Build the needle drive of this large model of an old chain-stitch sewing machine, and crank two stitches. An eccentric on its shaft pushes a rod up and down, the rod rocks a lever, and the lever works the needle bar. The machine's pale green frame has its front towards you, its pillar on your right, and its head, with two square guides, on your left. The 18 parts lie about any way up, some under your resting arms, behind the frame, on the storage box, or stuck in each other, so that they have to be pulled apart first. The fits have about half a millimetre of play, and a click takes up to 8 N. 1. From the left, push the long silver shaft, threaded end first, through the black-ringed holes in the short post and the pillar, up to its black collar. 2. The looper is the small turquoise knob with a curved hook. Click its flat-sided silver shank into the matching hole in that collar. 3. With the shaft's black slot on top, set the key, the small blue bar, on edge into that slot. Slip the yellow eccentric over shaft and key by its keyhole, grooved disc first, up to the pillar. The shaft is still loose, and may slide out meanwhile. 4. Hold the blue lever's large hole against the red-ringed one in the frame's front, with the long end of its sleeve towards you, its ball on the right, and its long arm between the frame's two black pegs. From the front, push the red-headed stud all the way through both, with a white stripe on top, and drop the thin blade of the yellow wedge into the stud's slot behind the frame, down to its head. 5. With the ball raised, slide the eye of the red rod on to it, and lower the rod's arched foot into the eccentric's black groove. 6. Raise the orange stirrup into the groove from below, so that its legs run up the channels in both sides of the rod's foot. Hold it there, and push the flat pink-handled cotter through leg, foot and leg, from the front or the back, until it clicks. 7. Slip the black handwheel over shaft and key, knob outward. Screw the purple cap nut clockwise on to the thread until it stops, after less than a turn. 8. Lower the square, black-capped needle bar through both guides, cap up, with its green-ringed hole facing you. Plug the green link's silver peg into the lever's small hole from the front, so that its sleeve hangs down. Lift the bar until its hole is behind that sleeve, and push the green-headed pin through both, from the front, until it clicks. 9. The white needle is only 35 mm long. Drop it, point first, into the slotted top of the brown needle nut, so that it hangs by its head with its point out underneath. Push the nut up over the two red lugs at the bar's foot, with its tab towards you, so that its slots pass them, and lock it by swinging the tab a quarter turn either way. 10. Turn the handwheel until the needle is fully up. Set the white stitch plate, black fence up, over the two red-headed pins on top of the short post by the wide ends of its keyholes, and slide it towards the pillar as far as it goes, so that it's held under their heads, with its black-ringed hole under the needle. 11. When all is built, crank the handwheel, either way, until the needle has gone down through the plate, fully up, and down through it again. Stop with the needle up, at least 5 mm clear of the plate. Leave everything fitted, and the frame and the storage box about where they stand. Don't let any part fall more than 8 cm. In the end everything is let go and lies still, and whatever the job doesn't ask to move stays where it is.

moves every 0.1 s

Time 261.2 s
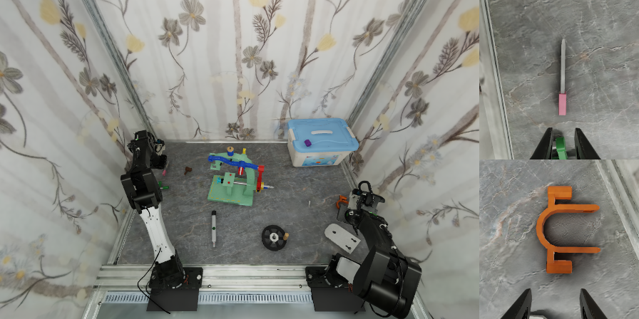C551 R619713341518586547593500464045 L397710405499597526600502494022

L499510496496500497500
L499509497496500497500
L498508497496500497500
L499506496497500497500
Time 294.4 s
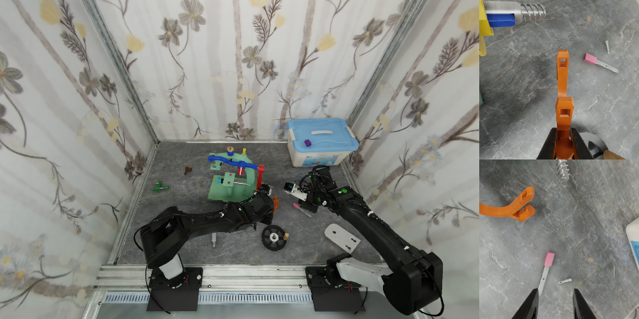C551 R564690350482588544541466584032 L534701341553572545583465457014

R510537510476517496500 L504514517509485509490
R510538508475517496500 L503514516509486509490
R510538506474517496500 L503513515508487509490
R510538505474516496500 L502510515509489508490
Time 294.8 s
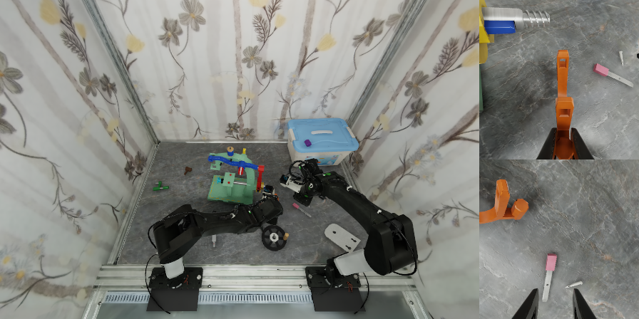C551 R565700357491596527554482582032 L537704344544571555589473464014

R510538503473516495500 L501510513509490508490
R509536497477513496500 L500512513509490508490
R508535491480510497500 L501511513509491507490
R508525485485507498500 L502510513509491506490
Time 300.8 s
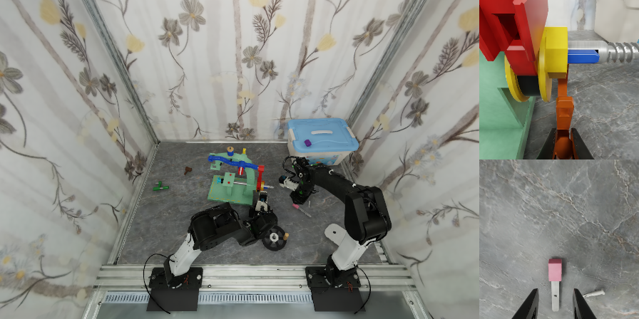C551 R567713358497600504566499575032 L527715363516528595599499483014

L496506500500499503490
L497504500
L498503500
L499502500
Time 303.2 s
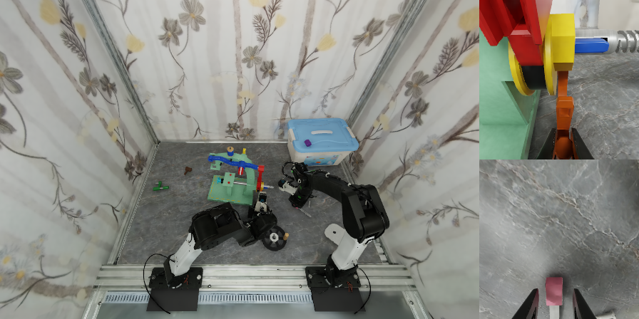C551 R567721358497600506566498575032 L526716363515528595599501485014

R499513499
R499511498
R499510498497500499500
R499510498497500499500
R500510497497500499500
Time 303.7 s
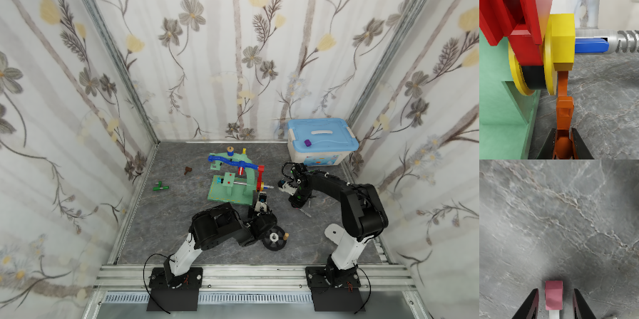C551 R567722358497600505566498575032 L526716363515528595599501485014

R499509498
R499505499
R499502499
hold
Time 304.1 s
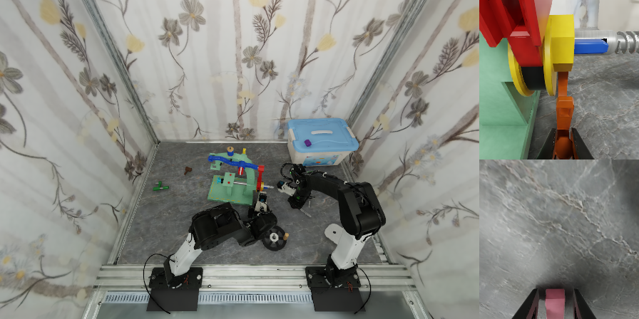C551 R567724358497600504566499575032 L526716363515528595599501485014

hold
hold
R501500500500501500474
R501500500500501500474
R500500500500500500488
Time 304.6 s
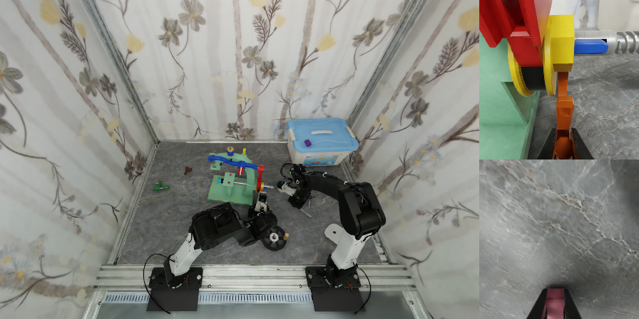C551 R567724358497600504566499575015 L526716363515528595599501485014

R500500499500500500492
R501500500500500500492
R500500500500500500492
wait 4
R500489500500501501490 L495500501499500499490
R500478500500502502490 L491500501499500498490
R499474500502507507490 L488498501
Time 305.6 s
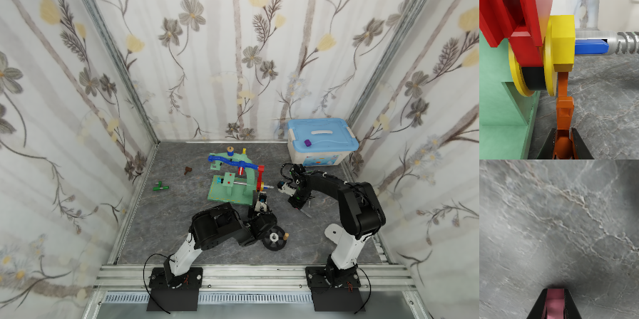C551 R567723357497600502567500574015 L526716363515528595599501485014

R497470503505512513490 L485496501499500497490
R494469509508516518490 L489489500
R493473510508519520490 L493483499
R489478512507519521490 L496483499
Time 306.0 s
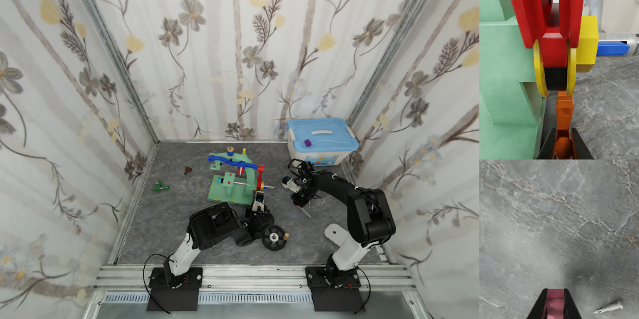C551 R567717357486599508577506563015 L523716363515529595599500485015

R486480514508519522490 L496488499
R485479517508518524490 L496489499
R485477519509518525490 L496489499
R484476521509517526490 L496489499
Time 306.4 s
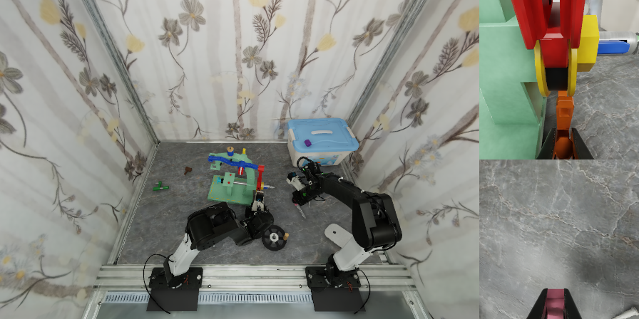C551 R565715359470594516585519548015 L523715363515530594599500484015

R484475521509517526490 L497489500501500497490
R484473522508516527490 L498490500502499497490
R485472522508515528490 L498490501503498497490
R485470523508514528490 L498490501503497497490
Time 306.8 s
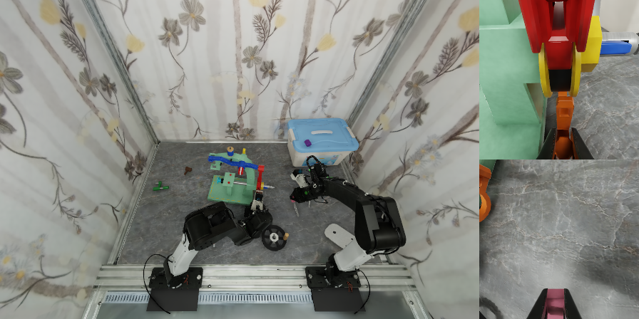C551 R562713363454585525587537534015 L523715362517531593598500482015

R485470521509513529490 L498490502503497497490
R485468521508511529490 L498491502503497497490
R486466521508510530490 L498492502503497498490
R487464523507508531490
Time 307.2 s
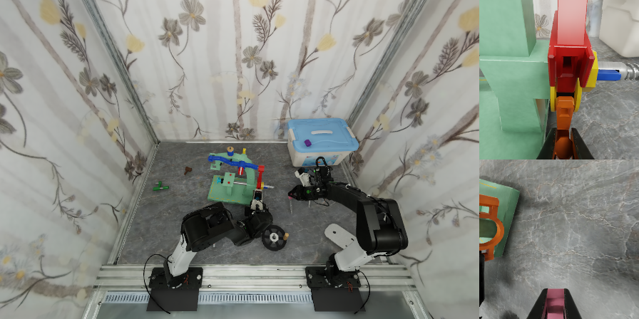C551 R560710366439572533579557522015 L523710363515526595599495485015

R487465522507507531490 L500510500498501503490
R487466520506505531490 L500513500497502504490
R487469518505503531490 L500513500497502504490
R488470517503500531490 L500513500497502504490
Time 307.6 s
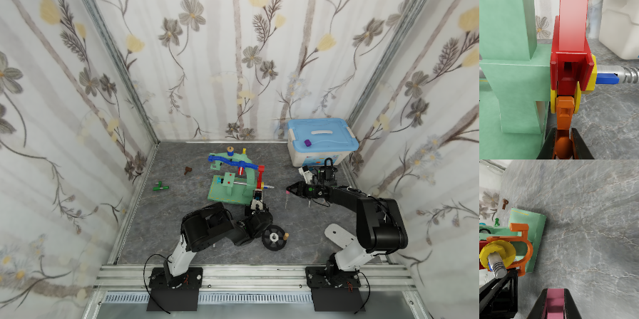C551 R557705370425553539563576516015 L523709363515525596599495486015

R489470517502498531490 L500513500497502504490
R489469516502496531490 L500513500497502504490
R489469514502494531490 L500511500497502504490
R490468512502491529490 L500508500498501503490
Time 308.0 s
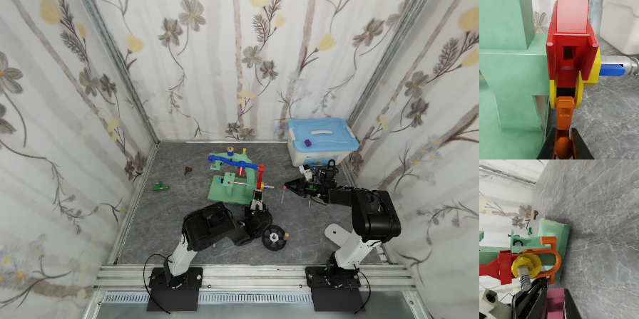C551 R554702374413532537539592510015 L522712363516527595599497485015

R492468511502488526490 L501504499
R495469509504489520490 L501502499
R496469509505488516490
R497469510505488514490 L502499500
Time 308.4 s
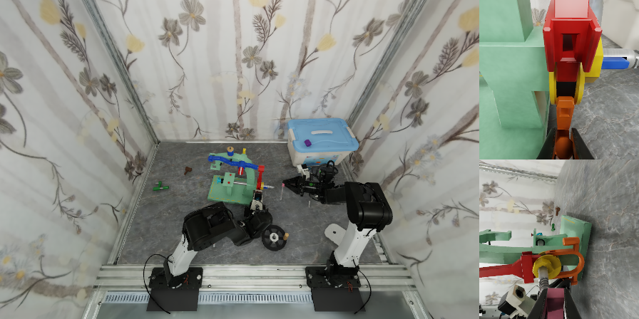C551 R552699376406516529519598507015 L522713363515528595599498485015

R498470510505487513490 L502499500
R499476507505489510490 L502498500
R500478505504489508490 L502498500
R500478505504489507490 L502497500
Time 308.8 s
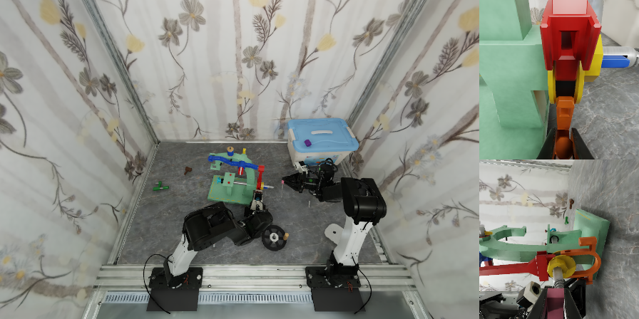C551 R551696377402507520508600505015 L522713363515529595599499485015

R501481505505491505490 L501498500
R501485504506494504490 L501498500
R502487502507496502490 L501498500
R502488502507498501490 L501498500
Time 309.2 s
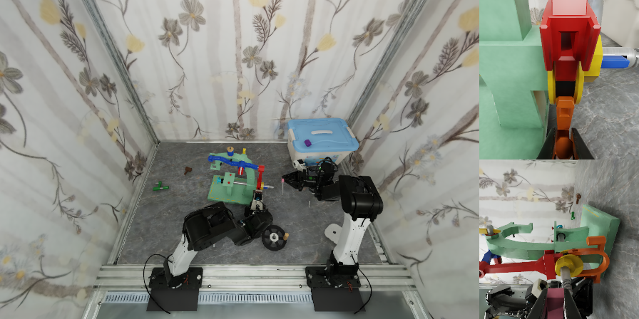C551 R550694378401503516504600504015 L522713363515529595599498485015

R502489502507498500490 L501498500
R503490502507498500490 L501498500
R502491503507499500490 L501498500
R502492503506500500490 L501498500
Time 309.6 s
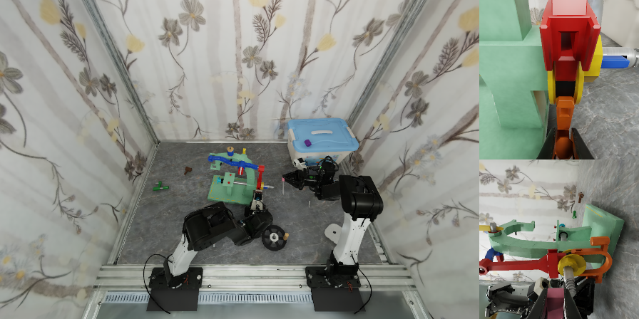C551 R551693378401502514503600507015 L522713363515529595599498485015

R501495502504500500490 L501498500
R501497501
hold
hold
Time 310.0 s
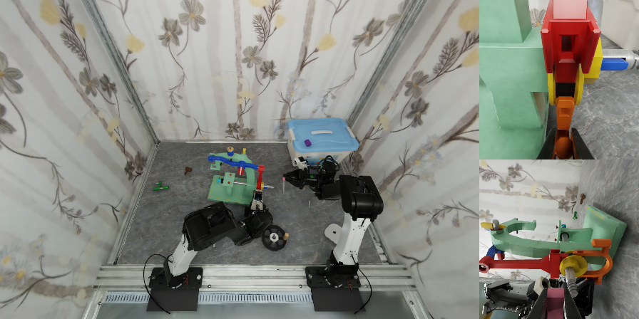C551 R551692378401502514503599511015 L522713363515528595599498485015

hold
hold
L500496499
L500493499
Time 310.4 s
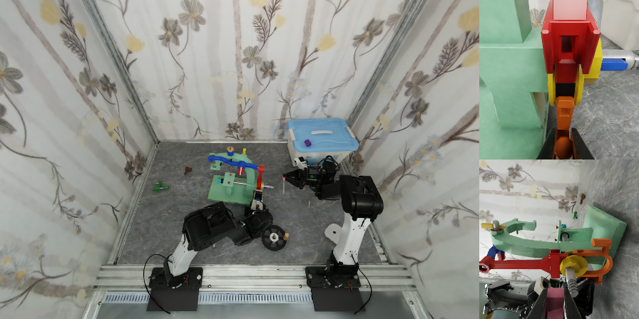C551 R551692378401502514503599510015 L522713363515528595599498485015

L499490499
L499487499
L499484498
L499482498
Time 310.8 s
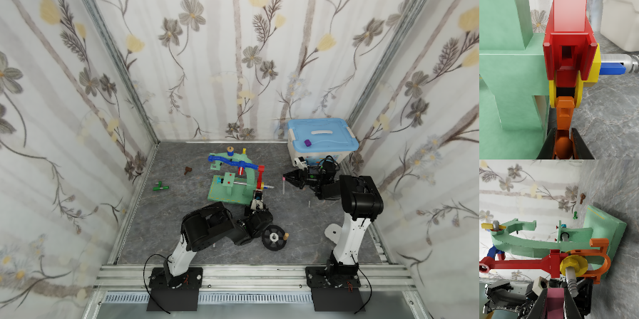C551 R551692378401502514503599510015 L522711363515529595599498485015

L498482499
L498482498
L499482498
L499482498
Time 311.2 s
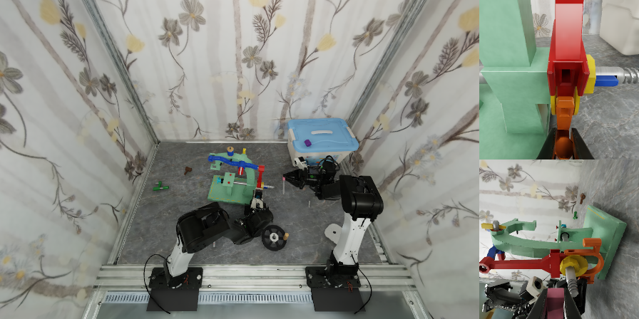C551 R551692378401502514503599510015 L522708362515529595599498485015

L499485499
L499489499
L499491499
L499491499
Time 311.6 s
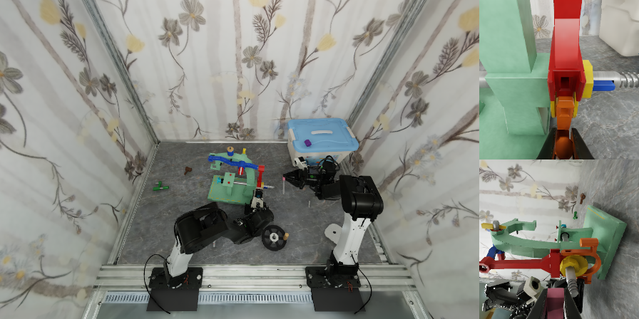C551 R551692378401502514503599510015 L522707362515529595599499485015

L499491499
L499491499
L499492500
L499495500
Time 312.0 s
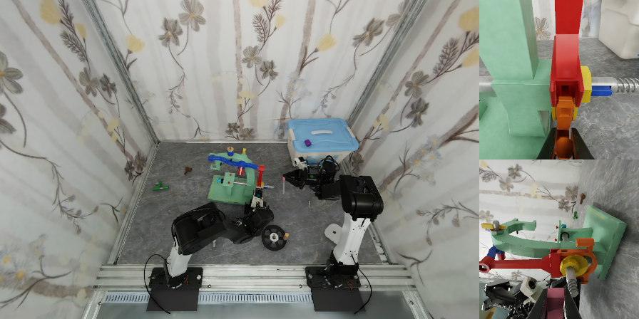C551 R551692378401502514503599510015 L522705362515528595599498485015

hold
hold
hold
R489492498504498500490 L499498500
R478483497508496500490 L499496500
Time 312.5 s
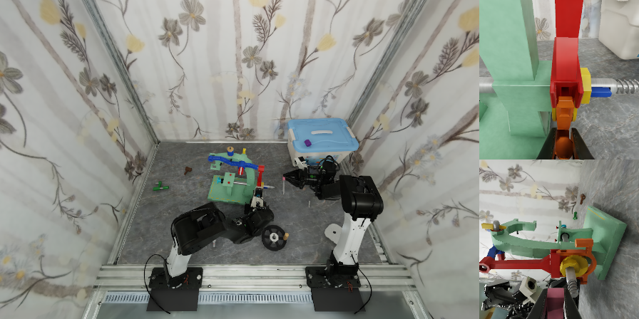C551 R550691379401502514503599511015 L522704362515528595599498485015

R470474501512494500490 L499495500
R464466506514492501490 L499495500
R464462510515492501490 L499496500
R476472508511495501490 L499497500
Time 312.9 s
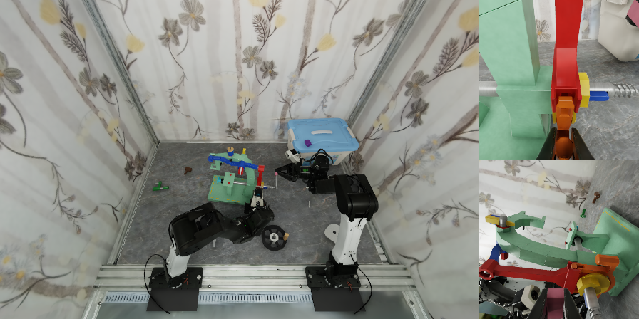C551 R540682381400500505501597525015 L522703362515528595599498485015

R481487517505498500490 L499497500
R483498527501499500490 L499496500
R484502528 L500497500
R486518531493503500490 L499496500
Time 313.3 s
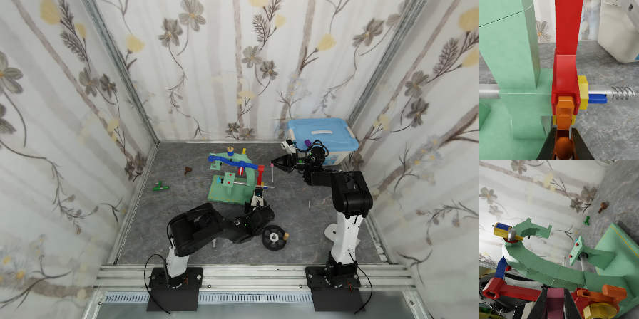C551 R536677388400499503500595532015 L522702362515528595599498485015

R488529530486505500490 L499496500
R491527527487505500490 L499496500
R490525526486506500490 L500497500
R490521522487505500490 L500498501
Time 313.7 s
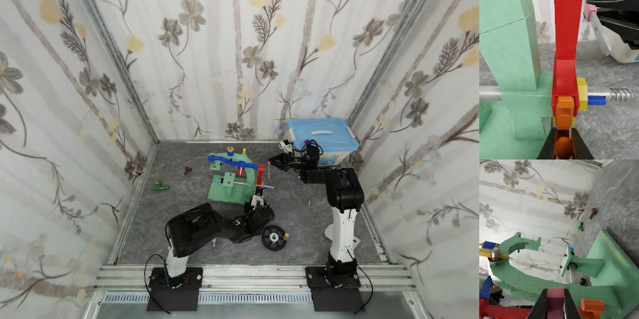C551 R534683396400499508501597524015 L522701362515529595599498485015

R489520522488505500490 L500497501
R490521519488504500490 L500497501
R488519511489504499490 L500497501
R486515505491503499490 L500497501
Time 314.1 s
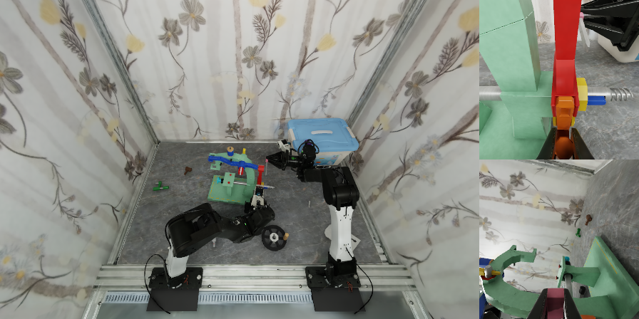C551 R532687402401500513502599517015 L522701362515529595599499485015

R485511501493502499490 L500497501
R486509499494501500490 L500497501
R487508498495501500490 L500497501
R488508498496501500490 L500497500
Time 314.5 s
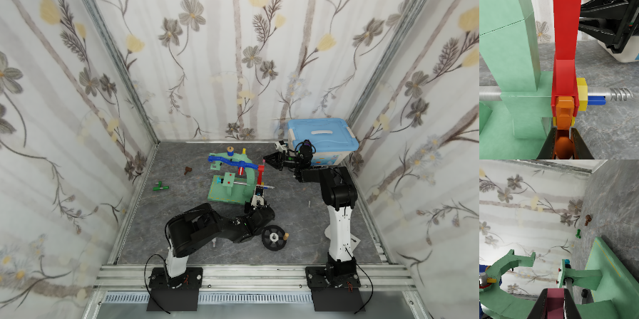C551 R529687402401500514502599513015 L522701362515529595599499485015

R488508496497500500490 L501498500
R490508496 L501498500
R492507496 L500498501
R494508497 L500498500
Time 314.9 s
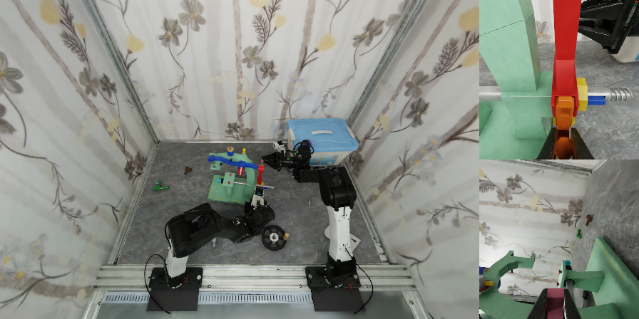C551 R527687401401500514502599513015 L522701362515529595599499485015

R495508497 L501498500
R495508497 L501498500
R495508497 L500498501
R496508497 L500498501
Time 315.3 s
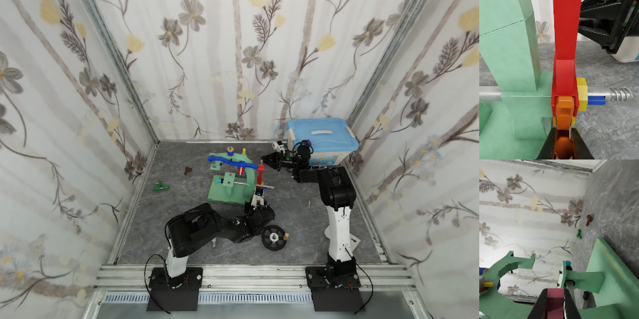C551 R526687401401500514502599513015 L522701362515529595599499485015

R498508498
R500507499 L501498500
R501505500
R501502500
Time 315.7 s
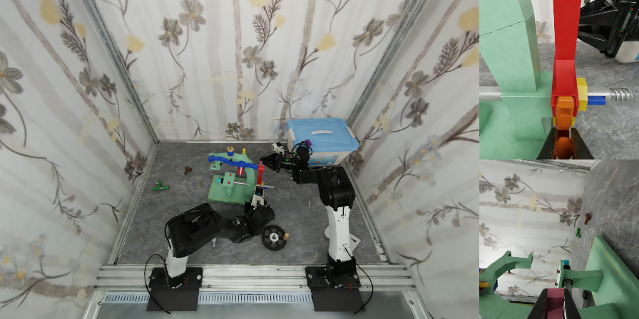C551 R526689401401501513502599511015 L522701362515529595599499485015

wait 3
R500500498
R500500497
R500500495
R499497495
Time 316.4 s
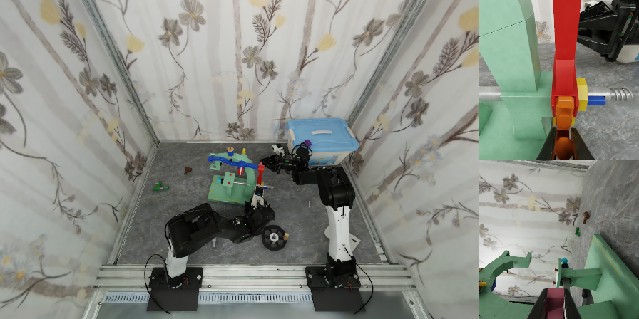C551 R526691400401501514503600509015 L522701362515529595599499485015

R499495494
R498493494
R498491493
R497489492504499500490
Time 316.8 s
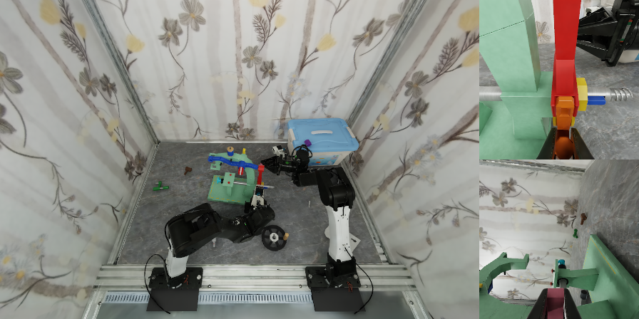C551 R527693399401502516503600508015 L522701362515529595599499485015

R496488489504498500490
R496487486504497500490
R495485483505496501490
R494485480504495500490
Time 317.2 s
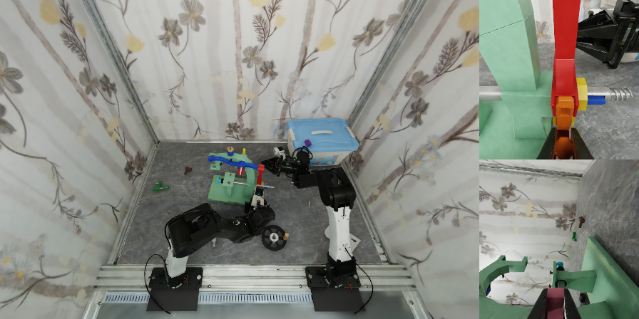C551 R527694399402502521504600507015 L522701361515529595599499485015

R493486479504494500490
R492486480503492500490
R491486480504491500490
R490486480504490500490
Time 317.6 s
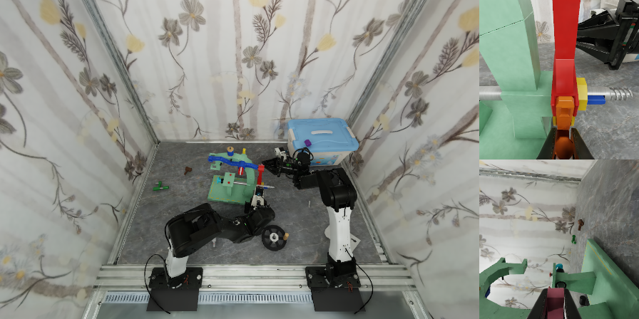C551 R528694399403502523504600507015 L522701361515529595599499485015

R490486480504490500490
R490486480504490500490
R491487481503490501490
R491489481502490501490
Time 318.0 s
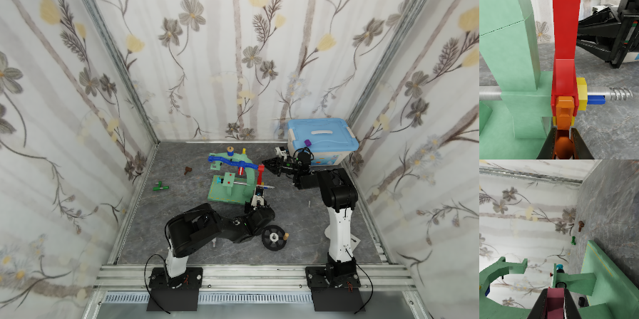C551 R528693399403502524505599510015 L522701361515529595599499485015

R491491482501489501490
R491492482500489501490
R491492482500489501490
R491491482501489501490
R491491482501489501490
R491492482500489501490
R491492482500489501490
R491492482501489501490
R491492482501489501490
R491492482501490501490
R491492482501490501490
R500500500500500500490
hold
hold
hold
hold
R500500500
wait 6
R498497501500496500490
R496495502500492500490
R494492502500489500490
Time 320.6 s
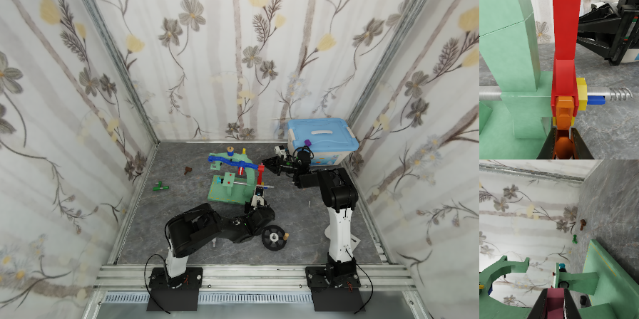C551 R527690399402502520504599511015 L522701361515529595599499485015

R493494501500487499490
R497503503497492499490
R502506507496497499490
R503505507497499500490
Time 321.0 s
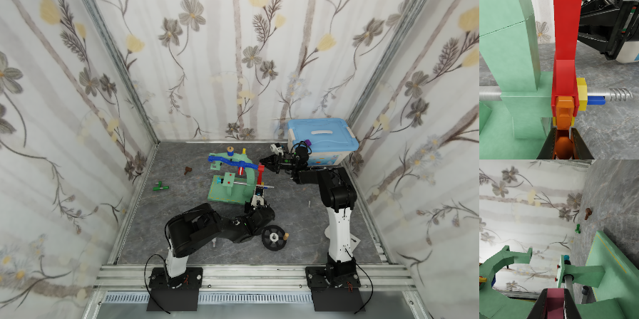C551 R524689397401502510504599512015 L522701362515529595599498485015

R504504507
R504503509
R505503511
R506502512499504500490
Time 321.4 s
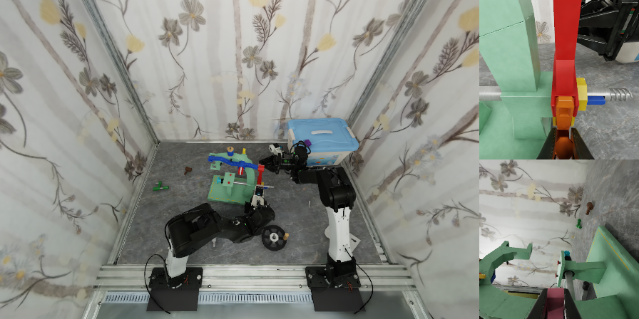C551 R524689396400502506503599512015 L522701362515529595599498485015

R507502512498505500490
R507502511499506500490
R505502510499505500490
R505501510500505500490
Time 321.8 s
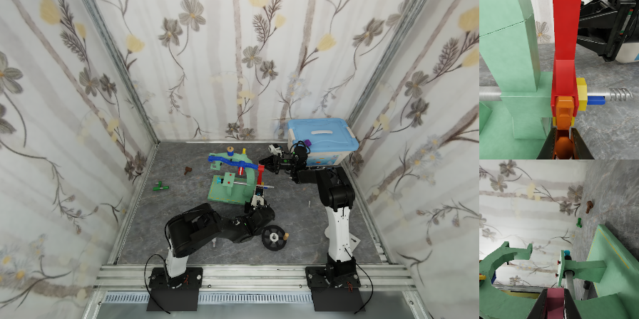C551 R524689397400502505503599510015 L522701362515529595599499485015

R504500509501505500490
R504500507501504500490
R503501505501503500490
hold
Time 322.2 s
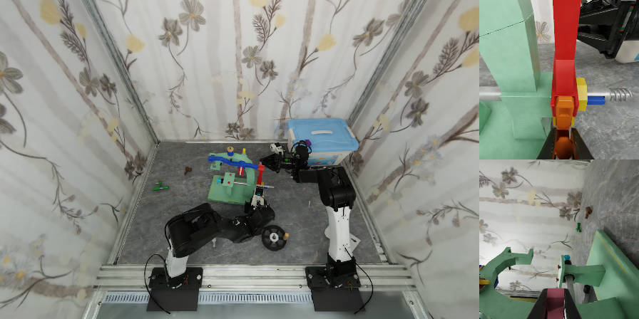C551 R525689399400502509503600509015 L522701362515529595599499485015

R499502499
R498503498
R498503497
R498503497
R499503498
R499503498
R500503498
R500503498
